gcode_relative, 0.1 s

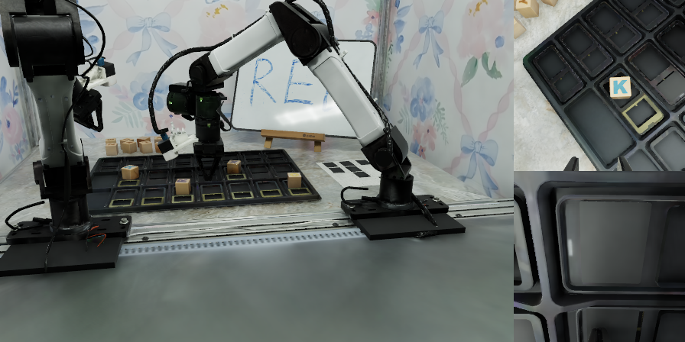R 250 52 20, -1 5 -100, 100 2 -1, 1. L 247 299 155, 54 -28 -79, -62 -77 -15, 27. Camera -756 90 373, 93 -15 -32, -16 -99 0

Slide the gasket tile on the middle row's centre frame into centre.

T1 G91 G1 X0.0 Y0.1 Z2.2 A0.1 B0.0 C-0.3 S2.1
T2 G91 G1 X0.0 Y0.0 Z0.0 A0.0 B0.0 C0.0 S26.9
